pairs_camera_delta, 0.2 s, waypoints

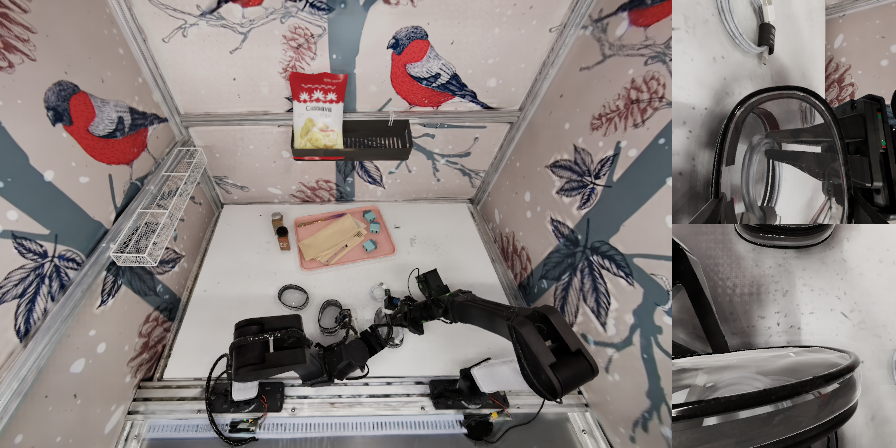R 178 308 856, -67 46 58, 9 -72 68, 7. L 136 321 812, 71 -26 65, 39 -63 -67, 71. Camera 887, -1 -65 -76

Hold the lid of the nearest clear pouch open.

R: position x=+2 y=+5 z=+12 rotation rx=+1.3 ry=+5.6 rz=-4.4 grip=-5 | L: rotation rx=+0.0 ry=-0.3 rz=+0.8 grip=-5
